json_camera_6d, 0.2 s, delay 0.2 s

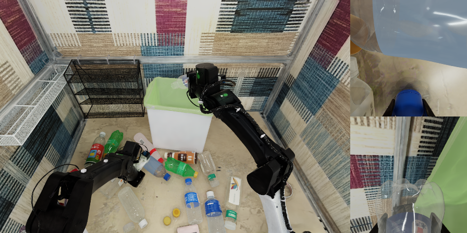R 70 -162 751, -20 -50 84, 13 84 53, 51. L -176 284 813, 7 53 85, 85 42 -33, 29. Camera 804, 1 -70 -71
{"right": {"position": [0.070, -0.162, 0.751], "rotation": [0.972, -0.213, 0.102, 0.128, 0.839, 0.529], "gripper": 0.051}, "left": {"position": [-0.176, 0.284, 0.813], "rotation": [0.526, -0.740, 0.419, 0.848, 0.415, -0.331], "gripper": 0.029}}

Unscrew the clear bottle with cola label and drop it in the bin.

{"right": {"position": [0.087, -0.173, 0.755], "rotation": [0.984, -0.166, 0.058, 0.107, 0.826, 0.553], "gripper": 0.009}, "left": {"position": [-0.174, 0.296, 0.806], "rotation": [0.533, -0.713, 0.455, 0.842, 0.395, -0.367], "gripper": 0.000}}
